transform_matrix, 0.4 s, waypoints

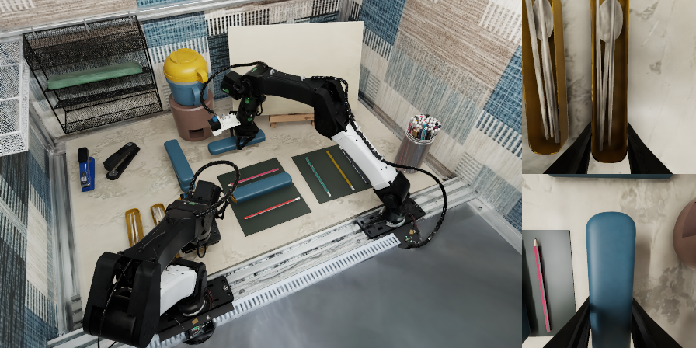R 436 2 59, 3 31 -95, 100 -1 3, 45. L 150 234 21, 37 -1 -93, -4 -100 -1, 41. Camera -382 294 851, 61 -28 -74, -42 -91 0
right matrix: 0.001 1.000 0.031 0.436 0.950 -0.011 0.313 0.002 0.313 0.029 -0.949 0.059; gripper: 0.045
left matrix: 0.928 -0.038 0.371 0.150 -0.038 -0.999 -0.007 0.234 0.371 -0.008 -0.928 0.021; gripper: 0.041

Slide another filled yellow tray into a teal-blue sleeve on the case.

right matrix: 0.272 0.959 0.072 0.416 0.917 -0.282 0.283 -0.022 0.291 -0.011 -0.957 0.096; gripper: 0.000
left matrix: 0.918 -0.089 0.387 0.156 -0.081 -0.996 -0.037 0.225 0.389 0.003 -0.921 0.074; gripper: 0.000
